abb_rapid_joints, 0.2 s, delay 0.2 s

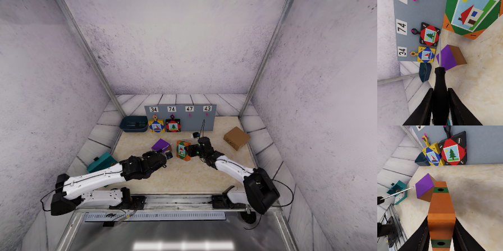R joints 34 74 38 3 -15 27, 294 -60 164, 54 66 -52, 44 -75 -50, 30. L joints -65 64 55 -53 -47 19, 216 133 225, 81 1 -59, -56 -30 -77, 25. Camera -142 -67 893, 66 0 -75, 0 -100 0
T_ROB_R: MoveAbsJ [33.7,73.7,37.8,2.9,-15.5,26.8], vmax, fine, tool0;
T_ROB_R: g_MoveTo 29.9;
T_ROB_L: MoveAbsJ [-65.4,63.6,54.8,-53.3,-47.2,18.9], vmax, fine, tool0;
T_ROB_L: g_MoveTo 24.7;

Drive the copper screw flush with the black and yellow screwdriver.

T_ROB_R: g_MoveTo 0.0;
T_ROB_L: MoveAbsJ [-44.5,73.0,56.0,-40.3,-47.6,-4.9], vmax, fine, tool0;
T_ROB_L: g_MoveTo 0.0;
